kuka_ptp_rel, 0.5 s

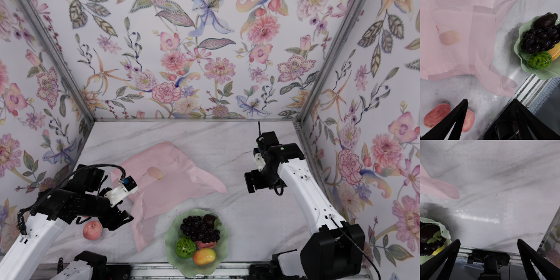R joints 11 80 73 -75 1 0, 254 -254 171, 15 2 -99, 18 -98 1, 92. L joints -14 51 54 -71 17 31, 165 214 175, 27 -36 -89, -75 -66 4, 74. Camera -127 -62 884, 64 -1 -77, 0 -100 1

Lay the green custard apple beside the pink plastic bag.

R: GRIP(91.9)
L: PTP_REL {A1 -20.99, A2 5.68, A3 2.50, A4 4.08, A5 -6.84, A6 -13.62}
L: GRIP(78.8)
